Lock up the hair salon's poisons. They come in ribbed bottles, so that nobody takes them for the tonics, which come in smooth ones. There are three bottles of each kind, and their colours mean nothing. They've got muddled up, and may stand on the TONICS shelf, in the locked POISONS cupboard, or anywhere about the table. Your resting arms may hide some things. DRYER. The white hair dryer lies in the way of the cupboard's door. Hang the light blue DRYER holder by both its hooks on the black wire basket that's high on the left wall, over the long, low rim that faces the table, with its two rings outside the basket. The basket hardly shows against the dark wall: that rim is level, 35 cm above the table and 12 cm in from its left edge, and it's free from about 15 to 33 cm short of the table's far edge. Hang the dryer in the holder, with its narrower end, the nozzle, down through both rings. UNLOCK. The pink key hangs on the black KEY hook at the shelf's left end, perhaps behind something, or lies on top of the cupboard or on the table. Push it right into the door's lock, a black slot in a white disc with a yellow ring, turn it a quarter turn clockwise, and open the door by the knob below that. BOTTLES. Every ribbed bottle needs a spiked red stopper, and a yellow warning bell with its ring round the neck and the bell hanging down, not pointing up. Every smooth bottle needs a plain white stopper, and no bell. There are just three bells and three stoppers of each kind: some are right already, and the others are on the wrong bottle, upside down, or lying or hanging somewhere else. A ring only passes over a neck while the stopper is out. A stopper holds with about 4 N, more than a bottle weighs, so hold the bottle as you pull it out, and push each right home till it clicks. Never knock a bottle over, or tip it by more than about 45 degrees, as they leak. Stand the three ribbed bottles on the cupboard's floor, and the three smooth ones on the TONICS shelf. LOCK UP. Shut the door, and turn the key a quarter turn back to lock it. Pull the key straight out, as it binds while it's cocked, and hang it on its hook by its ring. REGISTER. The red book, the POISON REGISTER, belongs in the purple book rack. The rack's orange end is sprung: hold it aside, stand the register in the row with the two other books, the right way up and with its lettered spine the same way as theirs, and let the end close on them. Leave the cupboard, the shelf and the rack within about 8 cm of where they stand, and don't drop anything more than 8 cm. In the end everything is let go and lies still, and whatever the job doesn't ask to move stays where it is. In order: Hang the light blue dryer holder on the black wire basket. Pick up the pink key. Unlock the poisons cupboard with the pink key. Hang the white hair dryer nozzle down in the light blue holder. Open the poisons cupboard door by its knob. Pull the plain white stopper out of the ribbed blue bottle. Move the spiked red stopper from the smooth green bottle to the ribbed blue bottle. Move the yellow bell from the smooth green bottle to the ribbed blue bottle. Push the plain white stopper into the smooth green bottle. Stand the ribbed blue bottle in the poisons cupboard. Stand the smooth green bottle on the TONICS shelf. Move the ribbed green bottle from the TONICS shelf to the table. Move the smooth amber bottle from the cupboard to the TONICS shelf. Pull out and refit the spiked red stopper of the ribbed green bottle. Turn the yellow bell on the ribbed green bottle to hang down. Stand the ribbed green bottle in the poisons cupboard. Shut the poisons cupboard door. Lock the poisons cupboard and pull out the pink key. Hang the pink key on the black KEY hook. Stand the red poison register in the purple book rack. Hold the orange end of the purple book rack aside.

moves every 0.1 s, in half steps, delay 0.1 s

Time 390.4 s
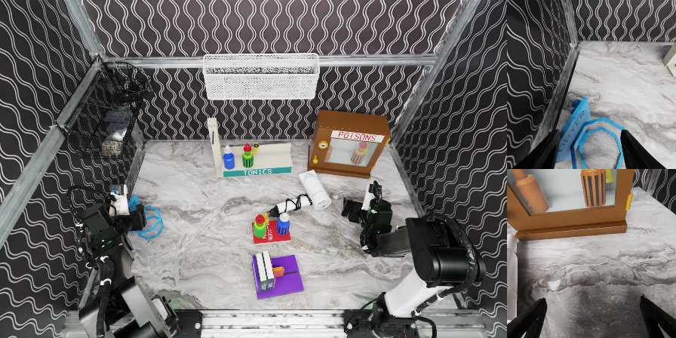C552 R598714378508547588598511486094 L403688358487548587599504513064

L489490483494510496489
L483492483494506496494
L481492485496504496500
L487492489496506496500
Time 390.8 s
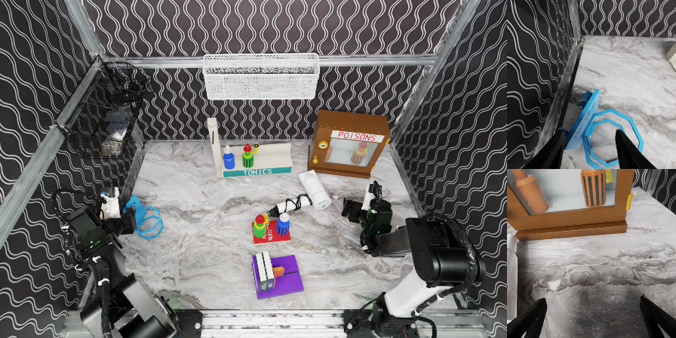C552 R598714378508547588598511486094 L400688354489552584599502512053

L489490493498506498500
L490488495500506498500
L490488497500504498500
L488488497
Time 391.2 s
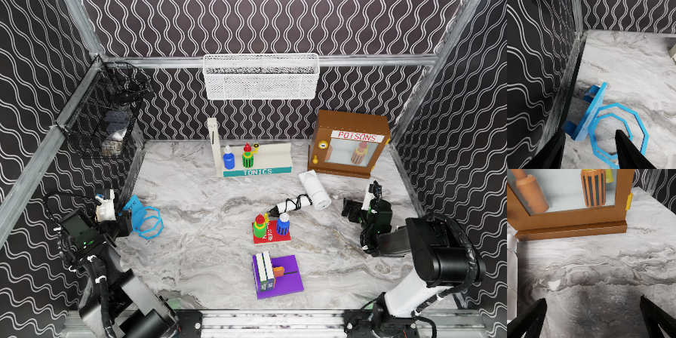C552 R598714378508547588598511486094 L397689352489555583599500513053

L490486499500504500500
L494484500
L498482504502506500500
L500484504504506500500
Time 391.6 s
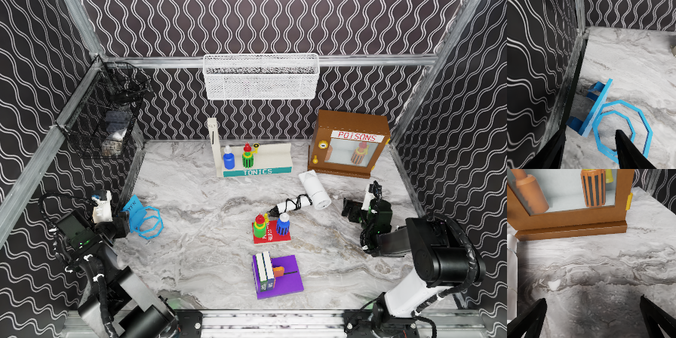C552 R598714378508547588598511486094 L396689352489556582599500513053

L500484504504506500500
L500484506504504502500
L502484506
L500486506
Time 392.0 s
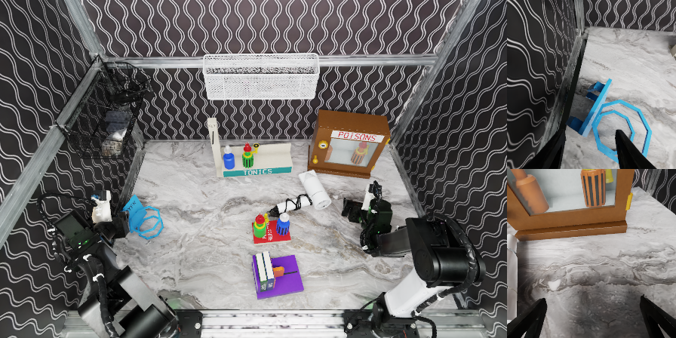C552 R598714378508547588598511486094 L396689352490556582599500513053

L500488504
L500494502
hold
hold
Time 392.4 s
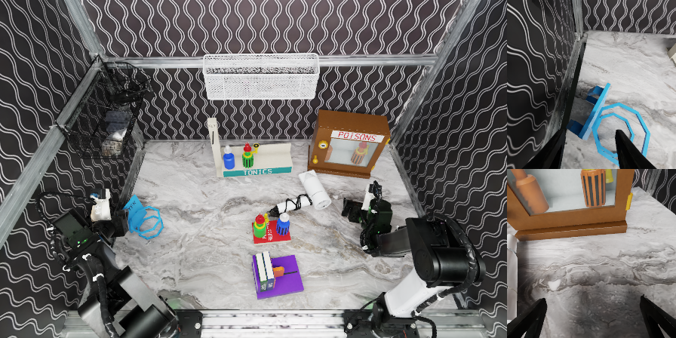C552 R598714378508547588598511486094 L396687352491554583599500511053

hold
L497516516
L494530531
L491538539500496500500
L491534539500494502500
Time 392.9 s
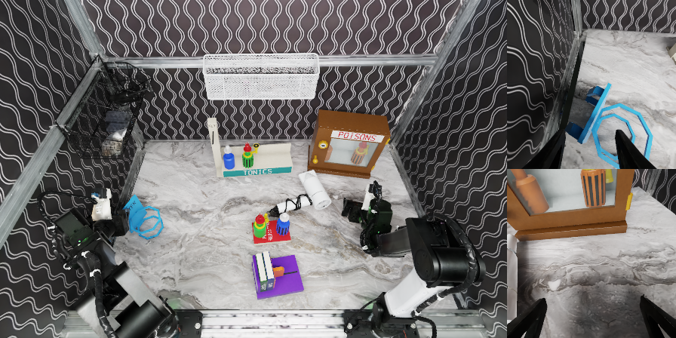C552 R598714378508547588598511486094 L396691355493556583600499510053

L490522527502492504500
L490520521502492504500
L491522517502494502500
L495526516
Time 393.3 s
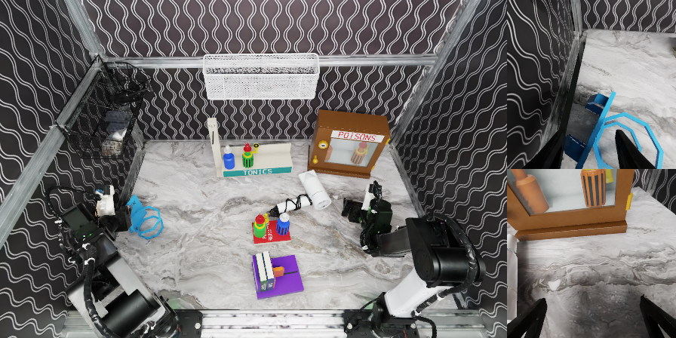C552 R598714378508547588598511486094 L394693359491554583599500511053

L497526514
L499524514
L499522514
L499524514
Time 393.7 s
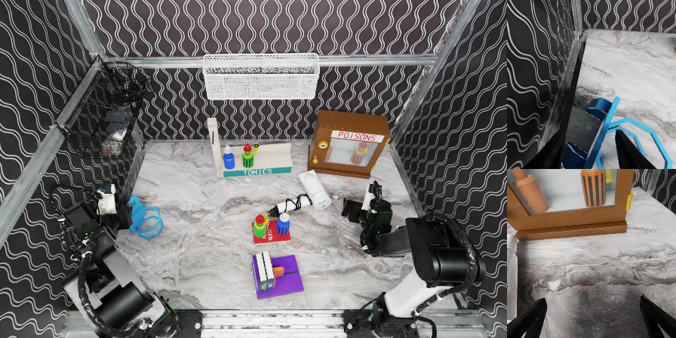C552 R598714378508547588598511486094 L394695362491554583599500511053

L499520508500494502500
L498516504500494502500
L500512500
L502514500
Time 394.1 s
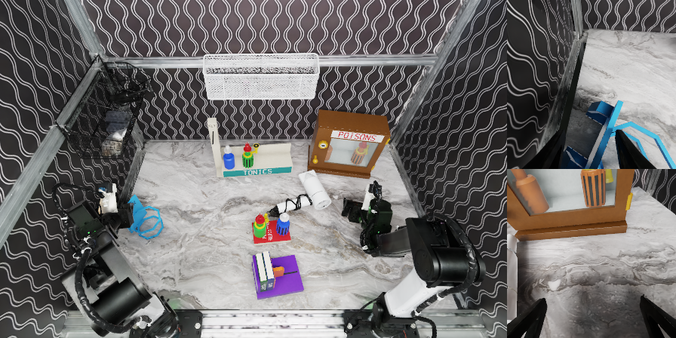C552 R598714378508547588598511486094 L393696363490554584599500511053

L504516498
L504516498
L502512498
L498506500
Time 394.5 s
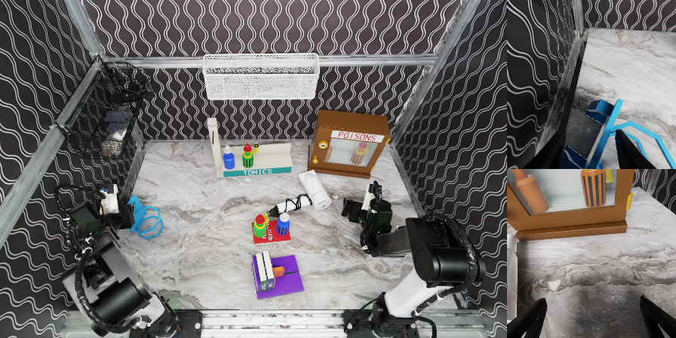C552 R598714378508547588598511486094 L394697363489554583599500513053

hold
hold
hold
hold
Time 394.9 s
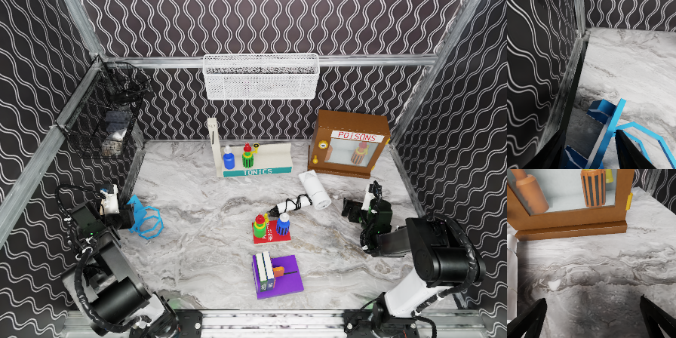C552 R598714378508547588598511486094 L394697363488554583599501513053

L502500500498500500484
L502500500498500500484
L502500500500500498481
L500500498500500498488
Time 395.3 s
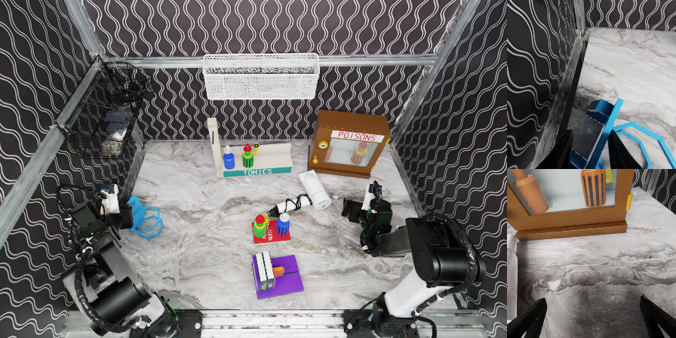C552 R598714378508547588598511486094 L394697363488554583599501513032

L500500498500500498483
L500500498500500498489
L500500498500500498480
L500500498500500500485
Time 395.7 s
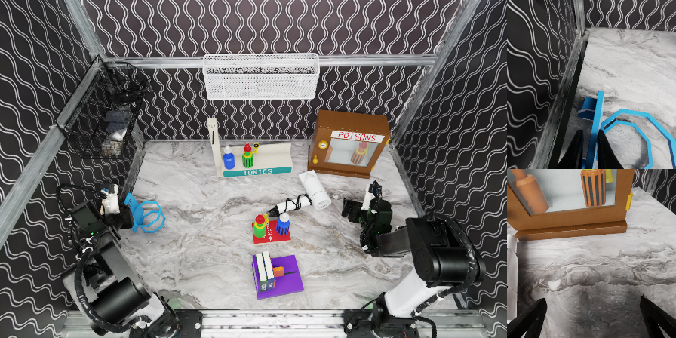C552 R598714378508547588598511486094 L394697363490554584599500513006

L500500498498500500495
L500502498498500500495
L500502498498500500495
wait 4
R520498478488504501494 L506478498
R543496456478506504494 L510454499
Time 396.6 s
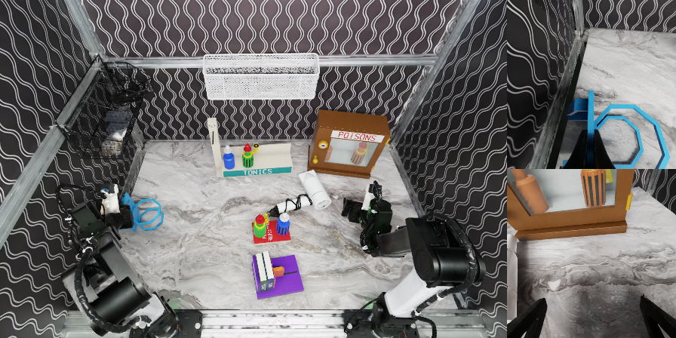C552 R598714378508548587598511485091 L394697363489555583599500513006

R548494448474508504500 L512442499
R545500440470506504493 L527422506502502502495
R537518435462502505493 L539406515502506502495
R539522431458500505500 L552396518504506502495
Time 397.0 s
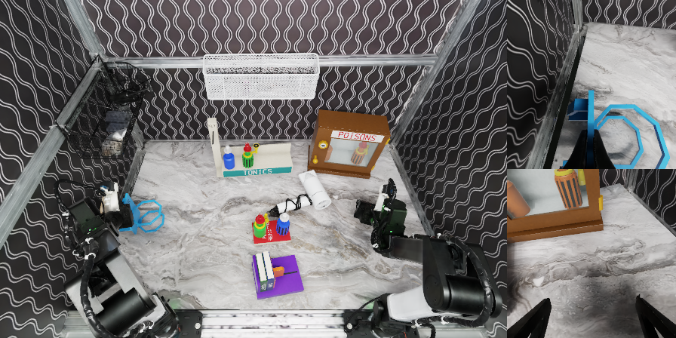C552 R609711369514558580597511476082 L399690362491560580599499511006

R526516450468500505500 L535416515506504502495
R522514448468498505493 L539424511504502500495
R524514444466498505493 L543426509500500496495
R535508437464500507500 L555410516500502496495
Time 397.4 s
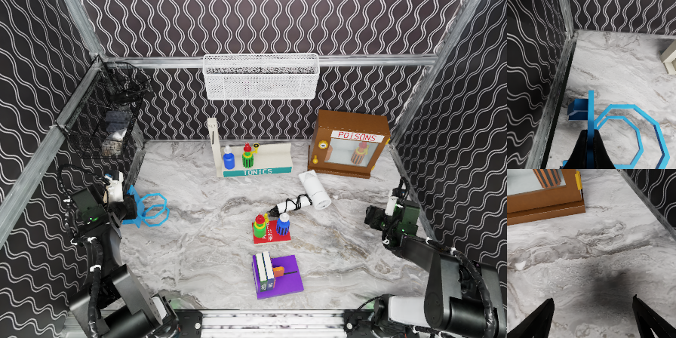C552 R614712363515568572596509472076 L406683363494563578600498509006

R526502452474500504500 L539414515506500500495
R520504448472498506494 L537414513508500499495
R521506442468498507493 L539420511504498498495
R533500437466500507500 L552410518504500496495
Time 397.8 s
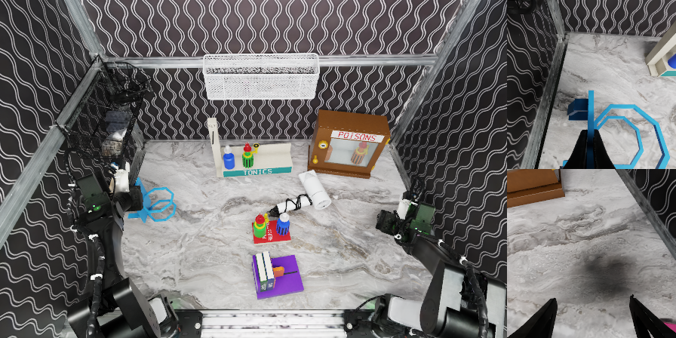C552 R621712356516576563594507468070 L413674364497565575600497507006

R524498452474500506500 L539416517508500497495
R520500448472498506494 L534418519508498495495
R519502442471498508494 L536422521504498494495
R531498435469500509500 L547408532506500494495
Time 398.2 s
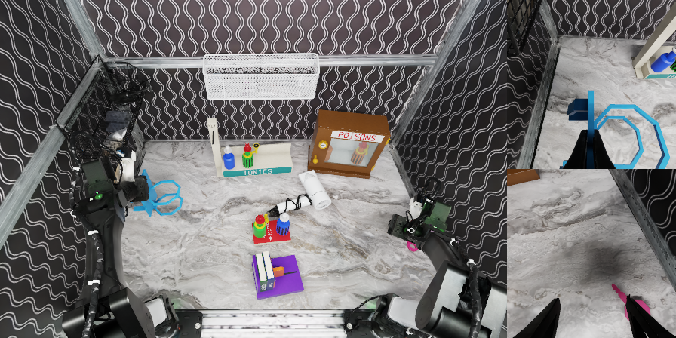C552 R628710349517583552593504463064 L420664366499567574600496505006

R520500448475498508500 L534424529508498495495
R516506447471498510493 L525430534507496493495
R517508440469498511493 L519432541505494492495
R529504434467502511500 L524416554507496491495
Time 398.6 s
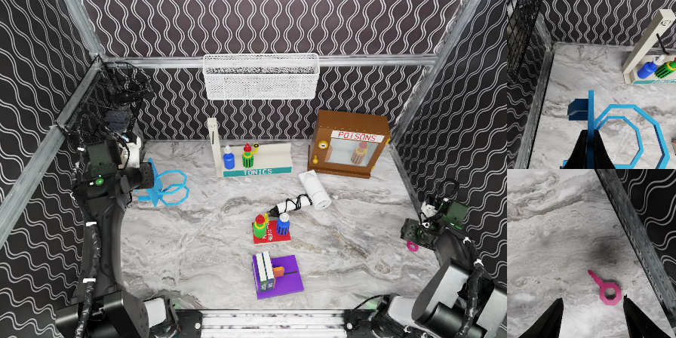C552 R635709342517589542592501460057 L425655370501568573600494504006

R520502446473500508500 L520426545511498493495
R501506464479496508500 L512426547513496491495
R490508477485494507500 L504428552513496491495
R488508481489496507500 L502416570515496489495
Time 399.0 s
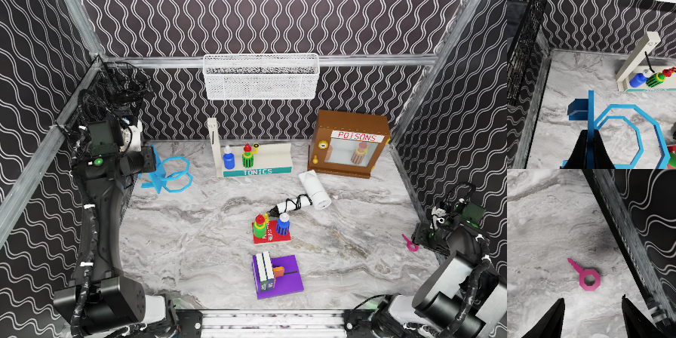C552 R638709337516593534591500459057 L427645378503567574599490505006

R491504487492496505500 L504430556515498491495
R493502491494496502500 L502430556517498491495
R493502493494498502500 L500428556517498489495
R495502492 L499418568519498488495
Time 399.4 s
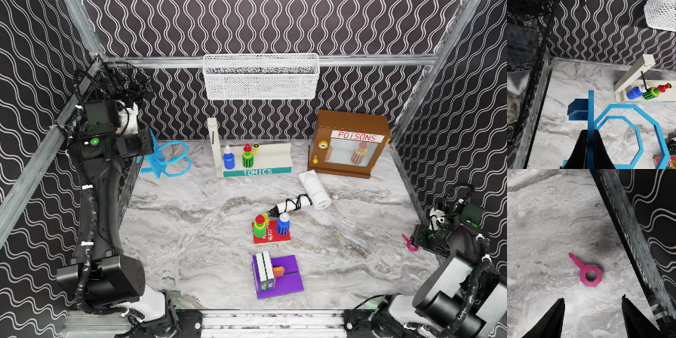C552 R638709336515593533592500460057 L426638385503565576599488507006

R498502494 L501430558519500490495
R498502496 L502438548515500491495
L501446540513502491495
L499444542515502491495
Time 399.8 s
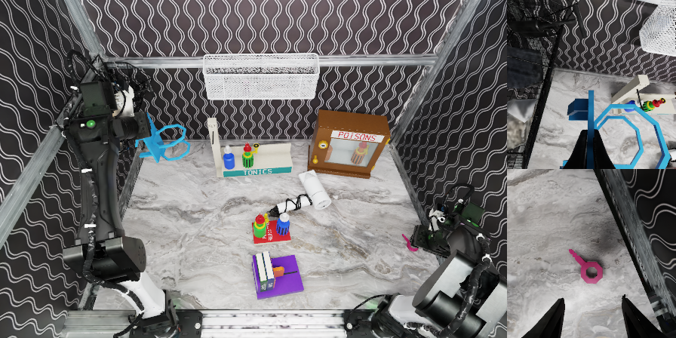C552 R637709335514594531592500460057 L425630393503562578599485507006

L501452536515502491495
L502458530513500491495
L500460526513500493495
L500462524513500493495
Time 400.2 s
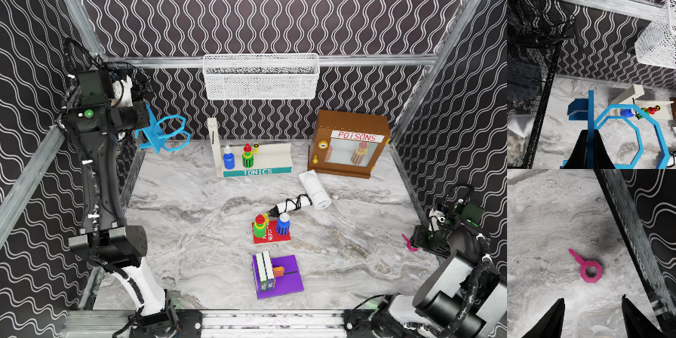C552 R637709335514594531592500460057 L425627397505560580598483507006

L500462524514500495495
L498464524514500495495
L498462526514500495495
L498468522514502495495
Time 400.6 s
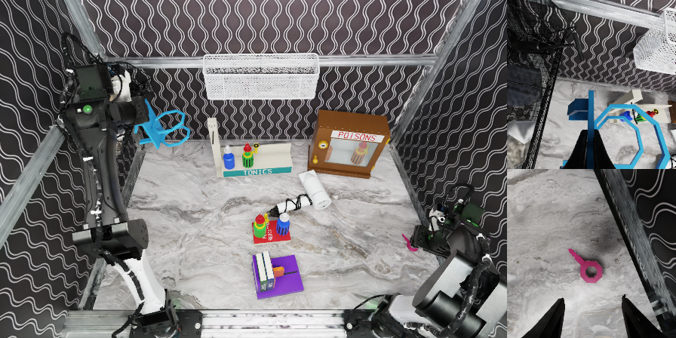C552 R637709335514594531592500460057 L424625399505559580598482507006

L499472518512502495495
L501478512510502495495
L501476512512500495495
L499476512512500495495
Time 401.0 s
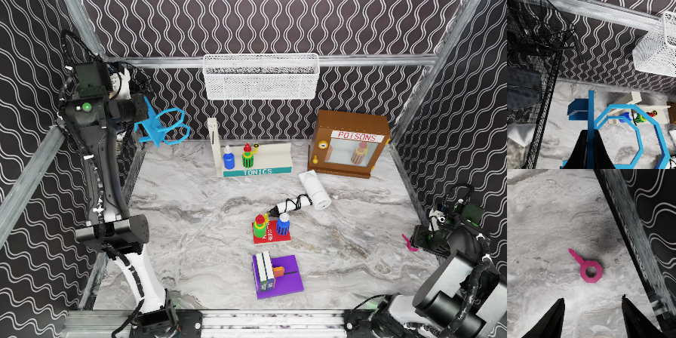C552 R637709335514594531592500460057 L424624400505560580598482507006

L499476514514500497495
L499476514514500497495
L499478512512500499495
L500476506510500501495
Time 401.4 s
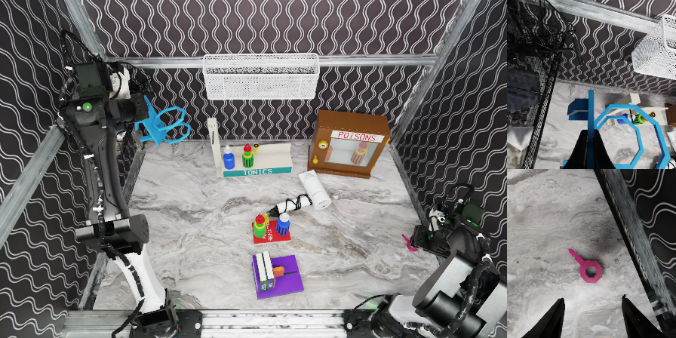C552 R637709335514594531592500460057 L424624401507558581598479507006

L500478502508500501495
L500484498506500502495
L502486496
L500490496
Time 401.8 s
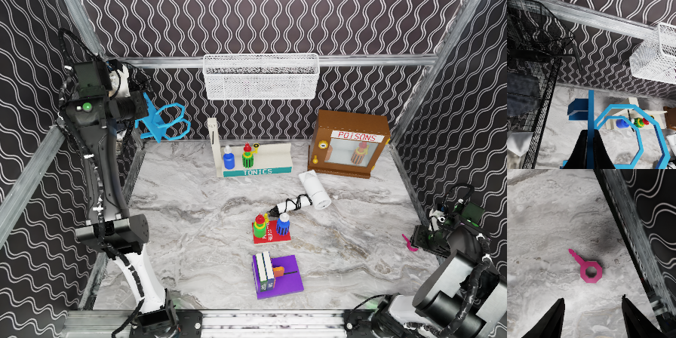C552 R637709335514594531592500460057 L424622402507555583598479506006

L502494494
L501496492
L502496494
L502498494
